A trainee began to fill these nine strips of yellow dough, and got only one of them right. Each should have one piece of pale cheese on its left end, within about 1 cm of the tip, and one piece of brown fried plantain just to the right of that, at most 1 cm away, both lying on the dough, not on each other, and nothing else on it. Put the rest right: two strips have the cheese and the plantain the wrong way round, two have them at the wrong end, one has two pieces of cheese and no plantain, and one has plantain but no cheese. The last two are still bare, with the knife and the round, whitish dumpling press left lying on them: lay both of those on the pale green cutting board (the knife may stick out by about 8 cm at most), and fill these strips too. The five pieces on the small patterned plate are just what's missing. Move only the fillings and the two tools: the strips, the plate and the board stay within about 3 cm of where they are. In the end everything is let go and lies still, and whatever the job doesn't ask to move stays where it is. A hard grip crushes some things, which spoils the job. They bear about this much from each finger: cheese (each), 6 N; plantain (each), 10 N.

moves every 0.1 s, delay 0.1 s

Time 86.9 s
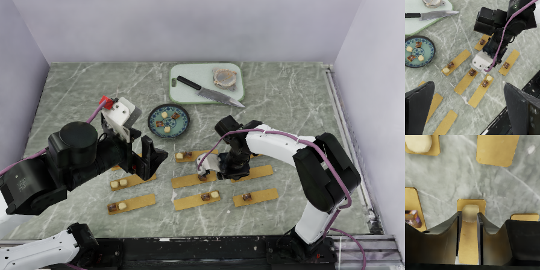C559 R532735354478597492474502597019 L478651338566532568574486435088

R501500500500501500521
R500500500500500500516
hold
hold
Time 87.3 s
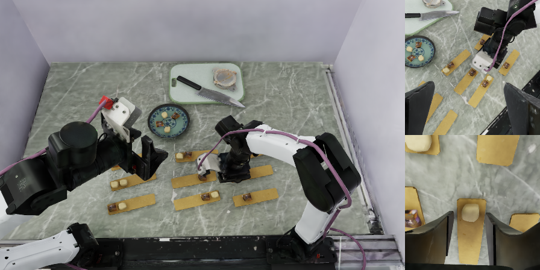C559 R533735354479597492474502597040 L478651338566532568574486435088

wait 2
R500494500
R499488500
R500477500
R499466501
R487459492501496501500
R477456481502492501500
R471468469501490501500
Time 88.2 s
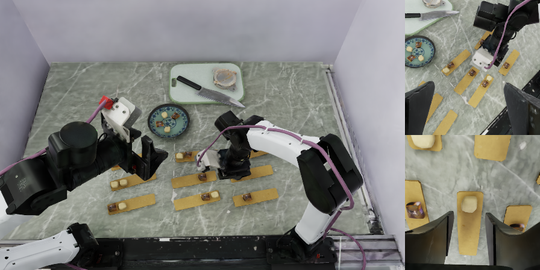C559 R531729354478597492473502596040 L478651338566532568574486435088

R468481462500490500500
R473490466499493499500
R483492479
R486496484500499500500
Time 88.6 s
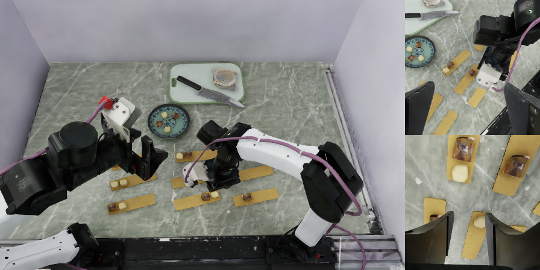C559 R521725344479597489459502591040 L478651338566532568574486435088

R487499488501500500500
R486501487501499500500
R487503487
R491503492501500500500
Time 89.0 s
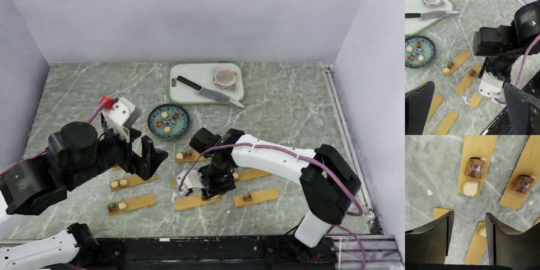C559 R517725339480597488455502590040 L478651338566532568574486435088

R496507497
R499509499
R500512499
R499512499
